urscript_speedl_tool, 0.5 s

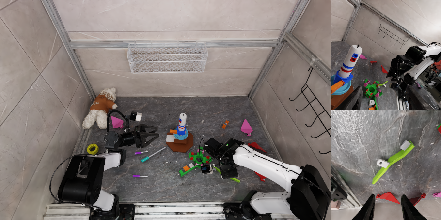R 304 805 291, 33 94 9, -7 -7 100, 39. L -46 636 399, 98 -13 18, 9 -53 -84, 64. Camera 897, 0 77 64, 100 0 0

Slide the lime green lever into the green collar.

speedl(in_tool([-0.062, -0.017, 0.042, 0.25, 0.06, 0.63]), a=5) # right
rq_move(166) # right
speedl(in_tool([0.000, 0.000, 0.000, 0.00, 0.00, 0.00]), a=5) # left
rq_move(79) # left
